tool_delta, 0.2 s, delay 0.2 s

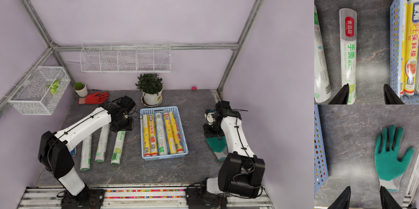R 289 738 394, -3 98 20, 99 1 11, 46. L -176 724 425, 2 97 23, 100 -3 2, 55. Camera 879, 0 77 63, 100 0 0

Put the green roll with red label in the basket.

R500500500500500500499 L500471502500499504499
